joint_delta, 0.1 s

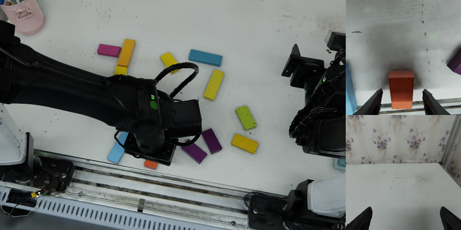R joints -2 89 13 64 3 0, 363 -306 130, 98 -3 -18, -3 -100 0, 91. L joints -73 100 56 -45 1 -65, 91 27 22, 1 -1 -100, -11 -99 1, 54. Camera -131 -61 720, 43 8 -90, 18 -98 0

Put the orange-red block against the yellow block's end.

L501513500502500499501
